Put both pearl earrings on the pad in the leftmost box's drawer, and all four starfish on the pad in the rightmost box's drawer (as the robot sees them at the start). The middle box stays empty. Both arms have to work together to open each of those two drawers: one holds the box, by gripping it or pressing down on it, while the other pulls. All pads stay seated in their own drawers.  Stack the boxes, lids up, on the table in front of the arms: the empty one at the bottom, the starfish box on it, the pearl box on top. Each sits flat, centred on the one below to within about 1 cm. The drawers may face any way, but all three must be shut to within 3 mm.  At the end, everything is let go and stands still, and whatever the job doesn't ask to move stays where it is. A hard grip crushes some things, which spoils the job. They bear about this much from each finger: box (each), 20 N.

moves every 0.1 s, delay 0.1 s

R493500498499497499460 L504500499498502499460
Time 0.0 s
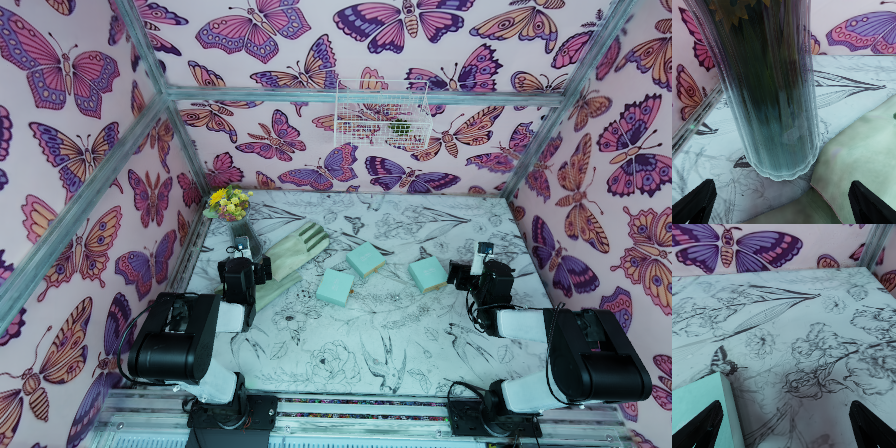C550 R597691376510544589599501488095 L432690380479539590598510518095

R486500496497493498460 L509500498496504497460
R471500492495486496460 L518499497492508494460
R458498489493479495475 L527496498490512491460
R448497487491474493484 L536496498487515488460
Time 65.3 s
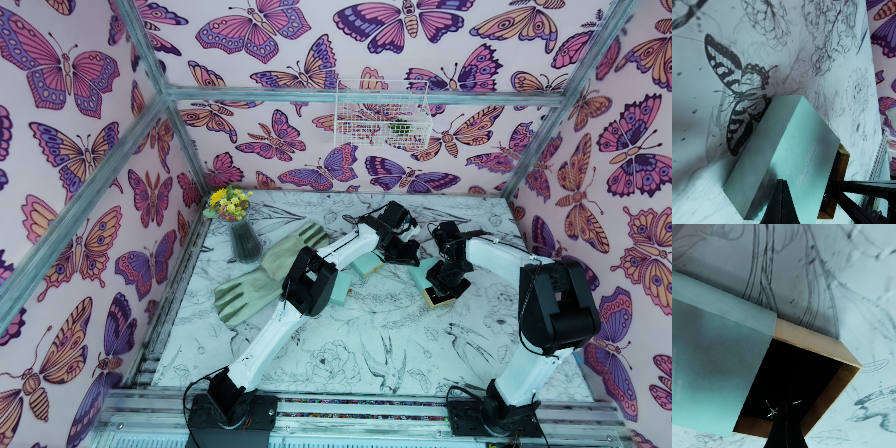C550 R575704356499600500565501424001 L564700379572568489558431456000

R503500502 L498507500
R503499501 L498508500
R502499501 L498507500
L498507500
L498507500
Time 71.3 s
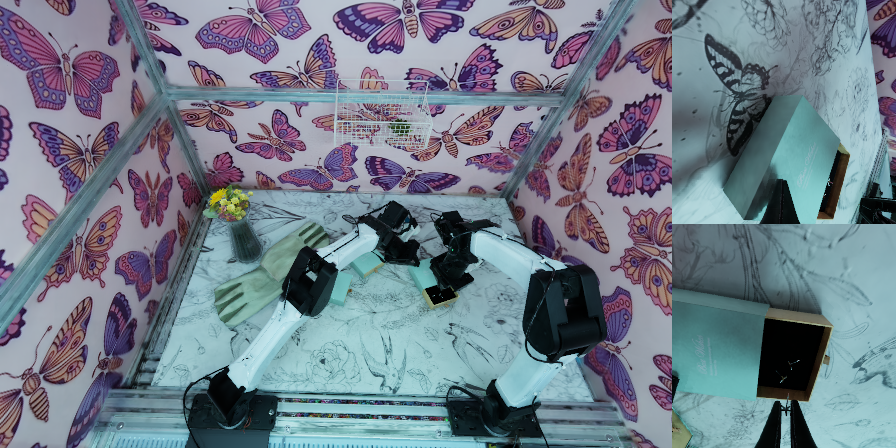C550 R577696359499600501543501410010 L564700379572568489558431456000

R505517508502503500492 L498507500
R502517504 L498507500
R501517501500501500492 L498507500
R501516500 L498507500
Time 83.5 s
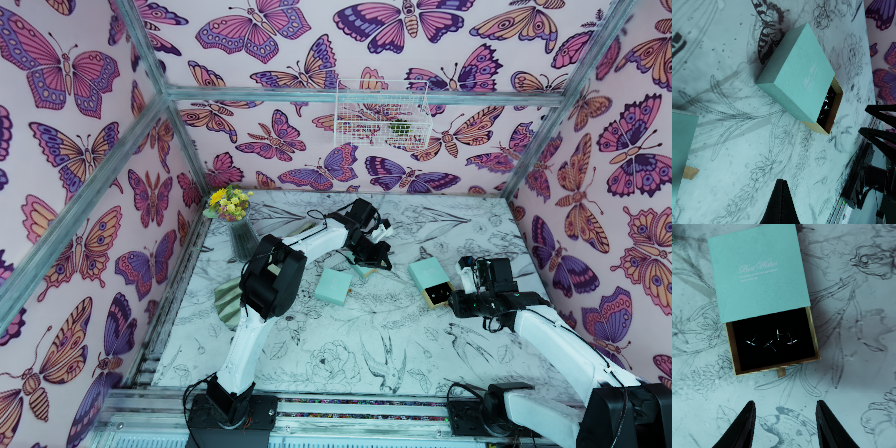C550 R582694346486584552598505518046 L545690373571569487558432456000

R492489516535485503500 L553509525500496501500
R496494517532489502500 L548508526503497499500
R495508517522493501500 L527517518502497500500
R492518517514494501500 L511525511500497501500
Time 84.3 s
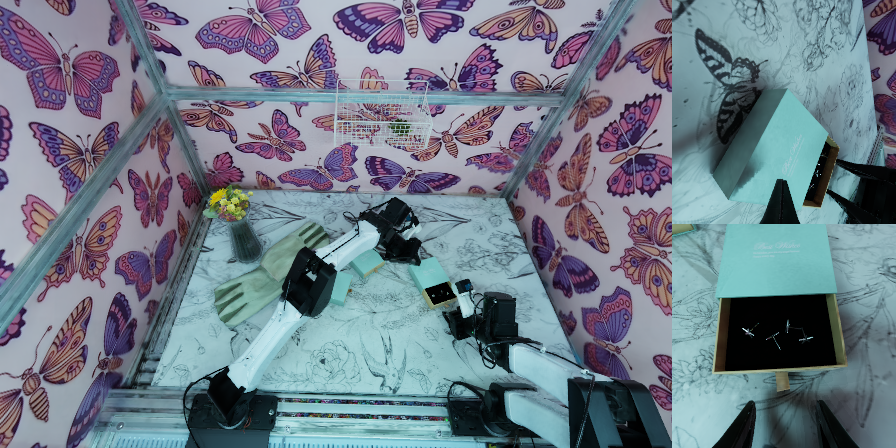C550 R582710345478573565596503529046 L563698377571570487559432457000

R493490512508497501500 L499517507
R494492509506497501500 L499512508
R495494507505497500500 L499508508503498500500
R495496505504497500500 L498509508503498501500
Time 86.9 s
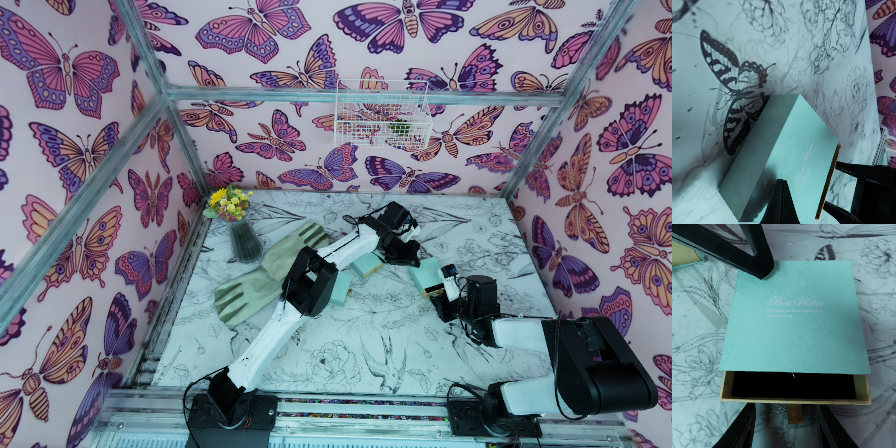C550 R575708360475569568594501534046 L564700379573568489558431456000

R497493517502502500500 L496506500
R500494512 L497506500
R501494508 L497506501
R501494508 L497506500
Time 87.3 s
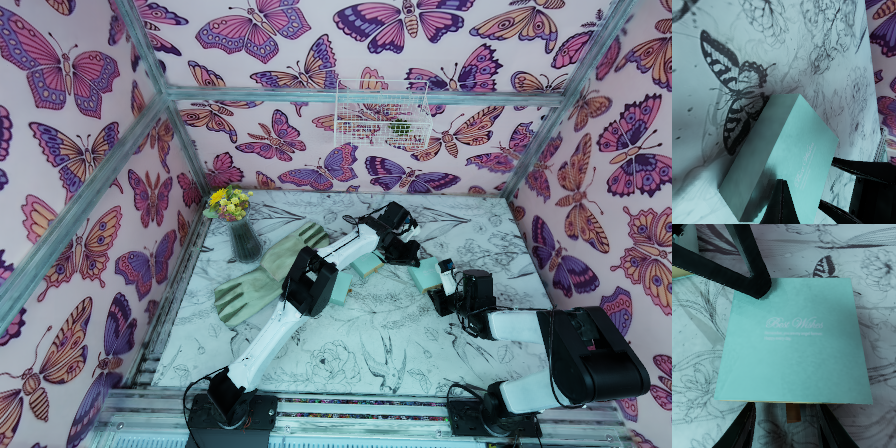C550 R574707362475569568594501533046 L564700379573568489558431456000

R501494508 L496506501
R501494508 L497506500
R500495507 L497506500
R500496505 L497506500
R500497504 L497507500
R500497503 L497506499
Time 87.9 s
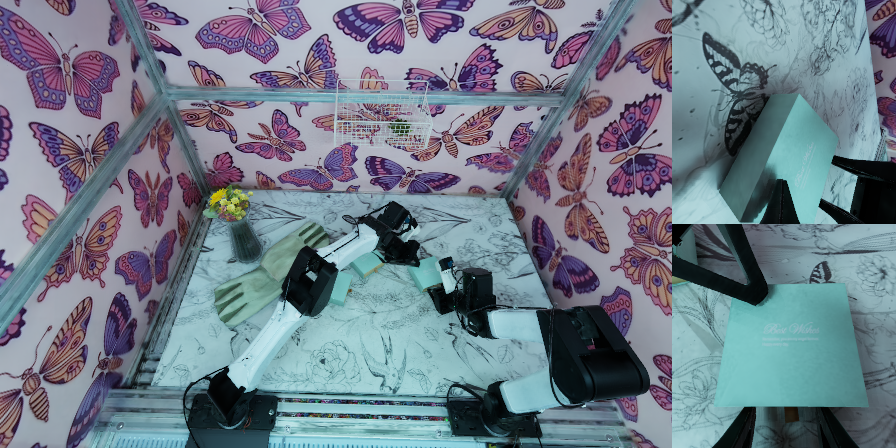C550 R574707363476568569595501532046 L564700379573568489558431456000

R500498502 L497506499
R500498502 L497507498
R500498501 L498506498
R500498501 L498507498
R500499501 L498506497
L498506497
R502496496 L498499497499500502507
R504492491 L498491497
R506481487 L496476495
R506473482 L494461493
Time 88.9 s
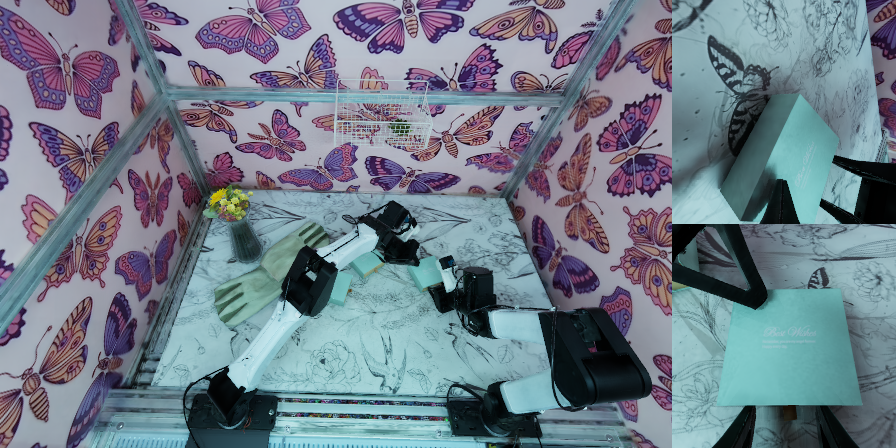C550 R574703364476566571595500532046 L562700380571570491560433457000

R506469480495500498500 L485458478
R504472479489501496500 L477456465500503497500
R499486488481501491540 L467455452501503495500
R496503493474503487540 L469451452504504491500
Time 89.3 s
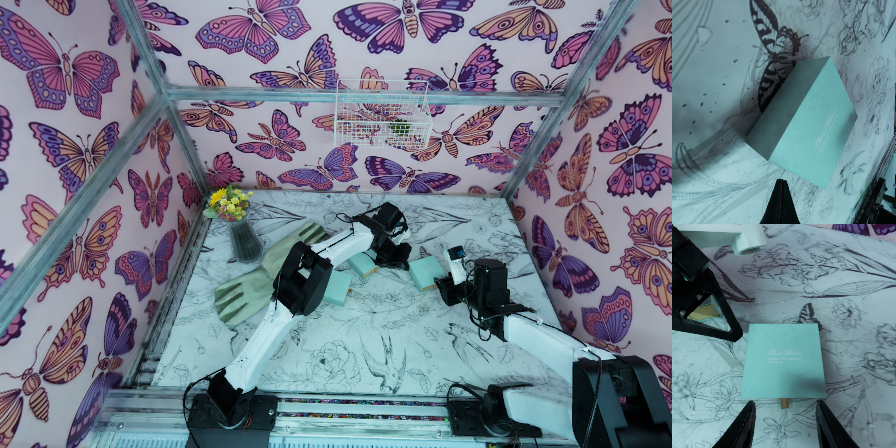C550 R575686364477564574595498531065 L549702370562577486570438465000

R494519497468504484530 L478442460511505485500
R496527497466505482510 L483435466515506481500
R504528490464507479505 L484436467515506481500
R508526483462508476500 L482441464513506482500
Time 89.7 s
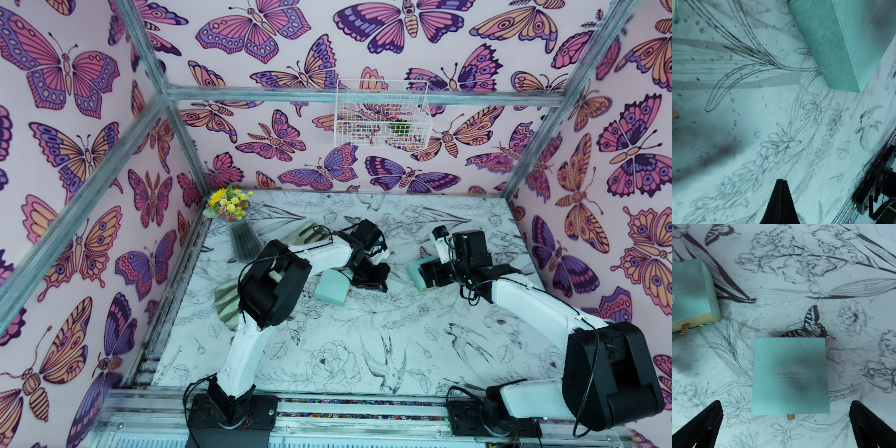C550 R569686372487582556595494531095 L533700355561578486571439465000

R506522488466507477500 L479447461511506484500
R503518496470506479500 L476452457509506485500
R503522499476504483500 L478454459508506485500
R504527501482503487500 L480456461508506485500
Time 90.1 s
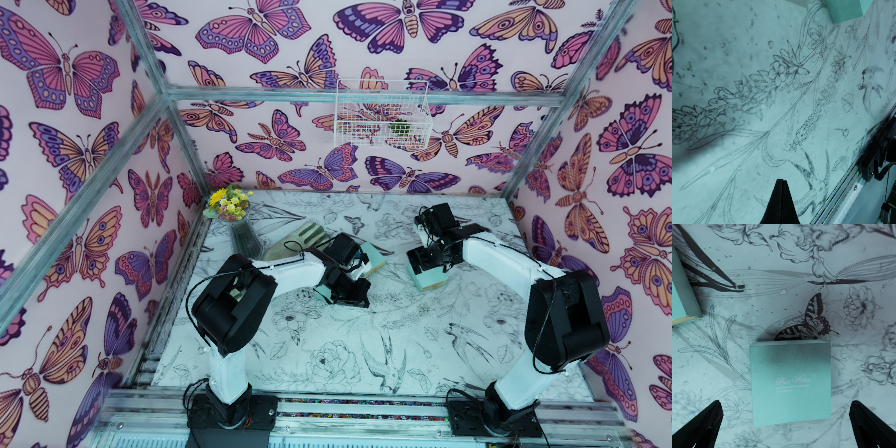C550 R565689379503593536595486529095 L518696340562578488571439465000

R510532491485502490500 L490458472508506485500
R512532485488501493500 L497461479508506485500
R514529481490501494500 L508463489507506485500
R515528480490501495500 L513466493506507486500
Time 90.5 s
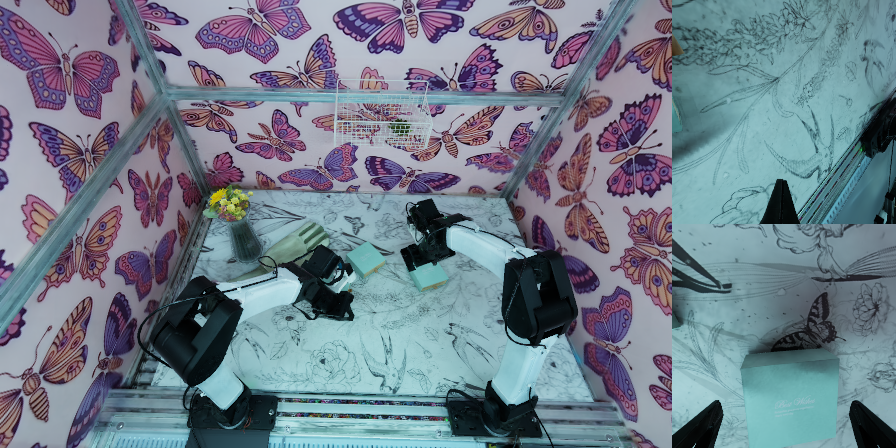C550 R566695380508595529594483529095 L509694333563577490570439464000

R513525480491500495500 L517465497506507486500
R511521482491500495500 L518465498506507486500
R511516484492500496500 L518465498505506486500
R510514485493500496500 L517465498505506486500
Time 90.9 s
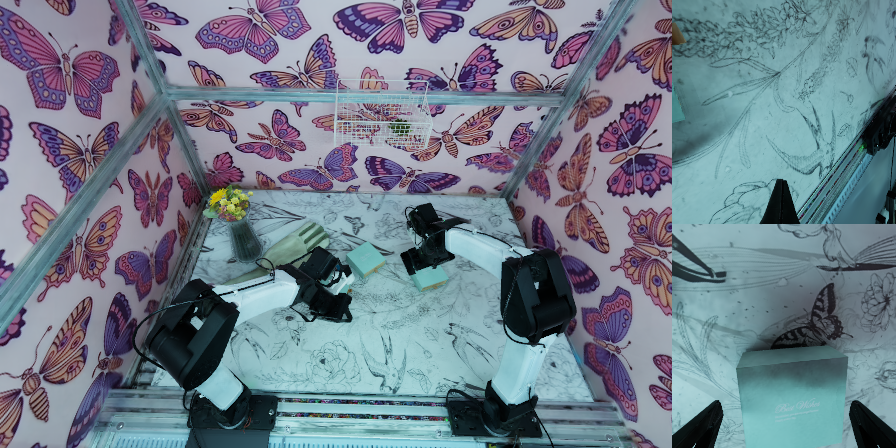C550 R566698379509596527594483529095 L509694333563577490569438463000

R510514485493500496500 L517468499505506487500
R510514484492500496500 L515474499504505489500
R509513485493500496500 L511483499502504493500
R508509488494500497500 L506491499500502496500
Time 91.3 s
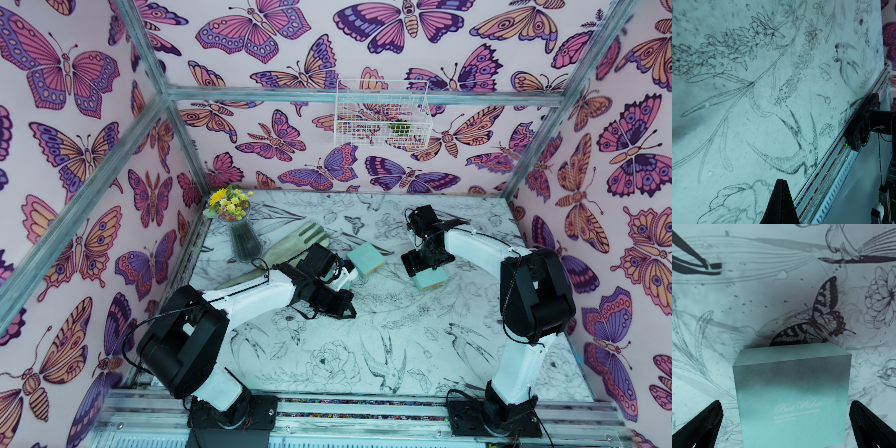C550 R567700377511596524594482529095 L512687333570571491561433458000

R505505492496500498500 L503496499
R503501497 L501499499
hold
hold
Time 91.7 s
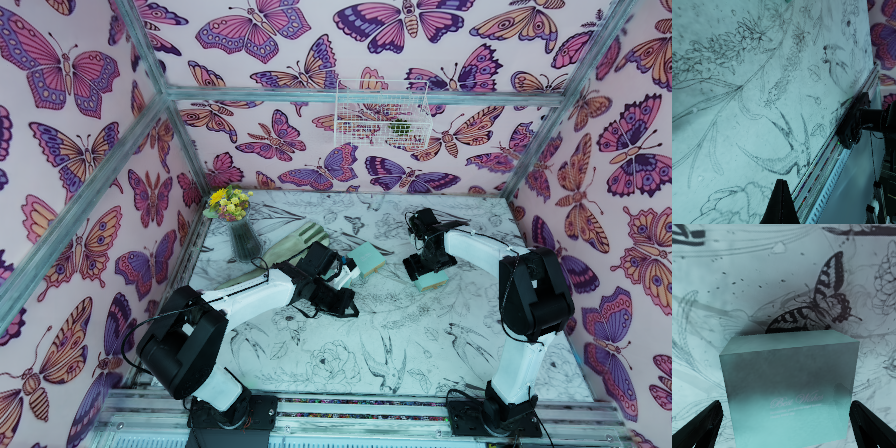C550 R569702375512597521594482529095 L513685333571569489560432457000

hold
hold
R499499501
R499499501
hold
R499499501
hold
hold
R499499501
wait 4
R502499502
R505499503
R506499504
R508499505
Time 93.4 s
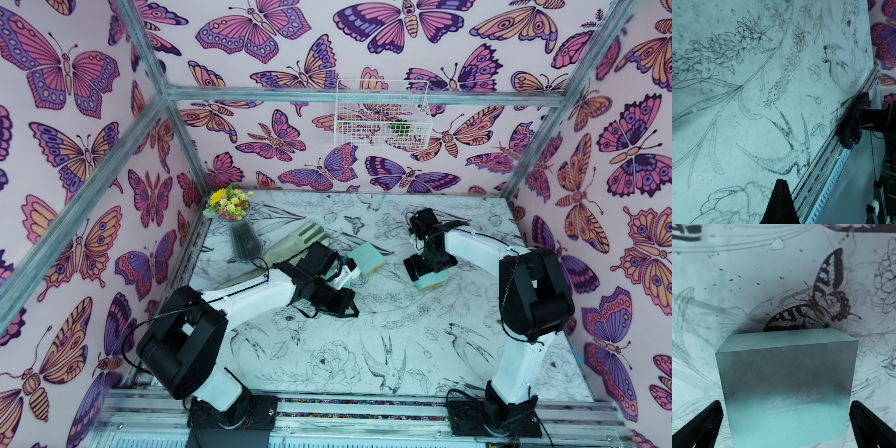C550 R570702375513597520594482529095 L513686333571569489560432457000

R507499505
R506499505
R506501505
R505503505
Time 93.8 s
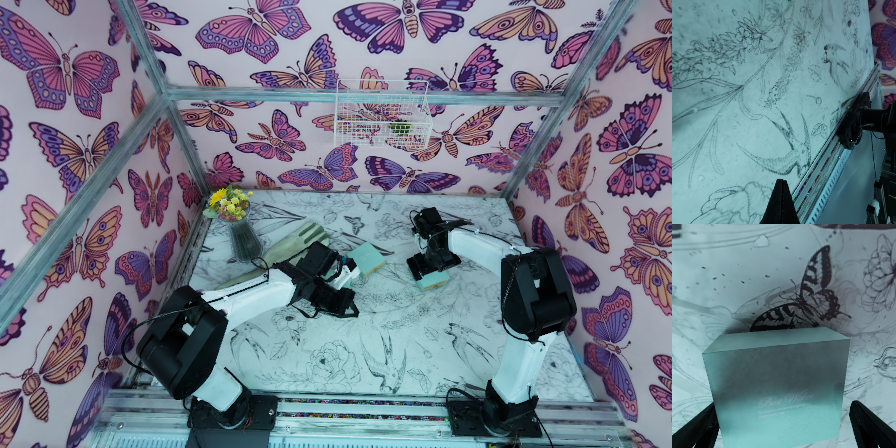C550 R572702376513597520594481529095 L513686333571569490560432457000

R504504505
R503507504
R503510503
R502510502500499501500
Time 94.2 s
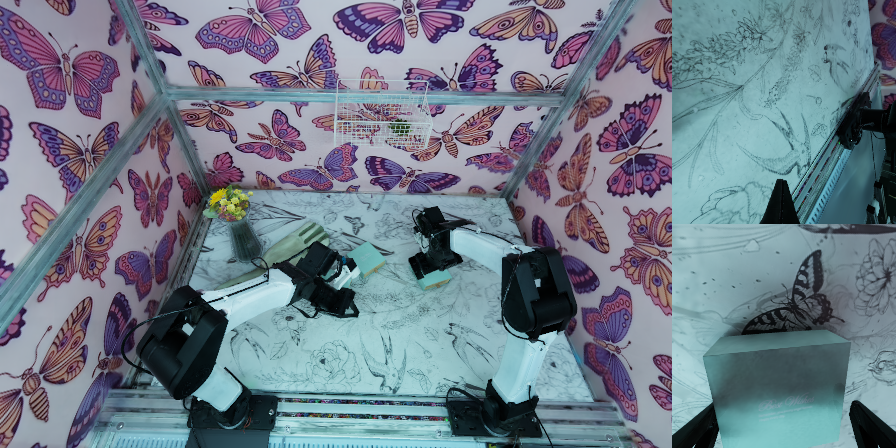C550 R573702377513597521594481529095 L513686333571569490560432457000

R502509500499499505500
R502508498497498507500
R501508497495497512500
R499508497493497515500
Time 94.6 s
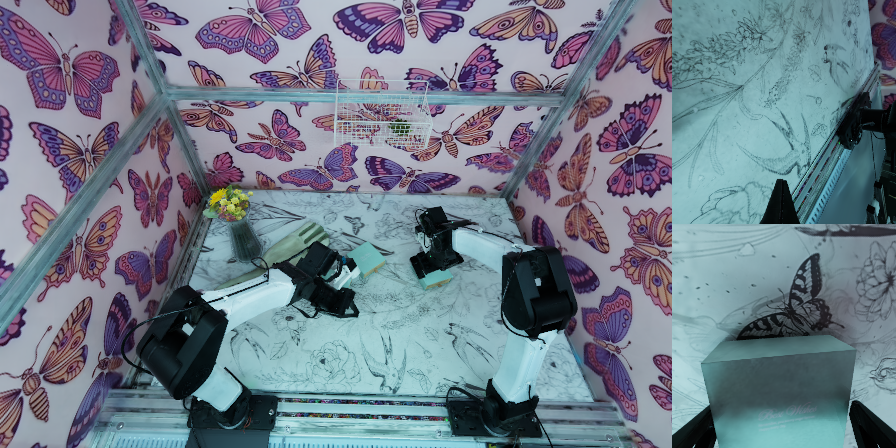C550 R575704378508598521594486530095 L513686333571569490560432457000

R497507497494496515500
R495506497494496513500
R493502497496496509500
R493500498498497506500
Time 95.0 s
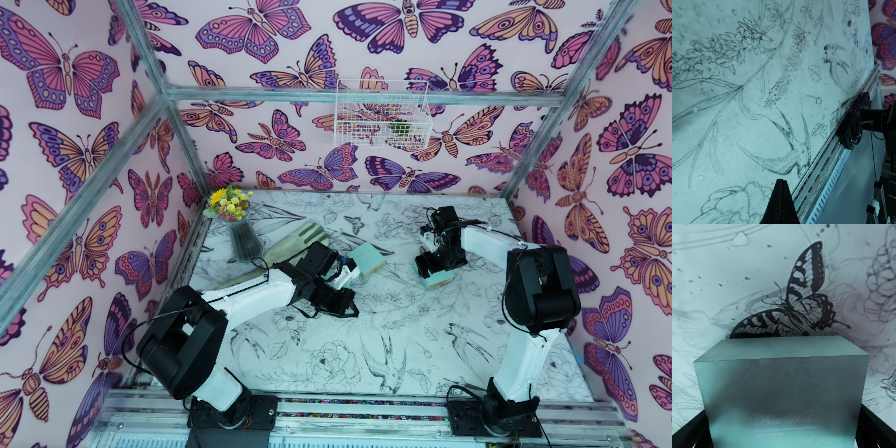C550 R576706378498599516595497532095 L513686333571569490560432457000

R493500498499498504500
R494500498499499503500
R495500499499499503500
R495499499499499503500
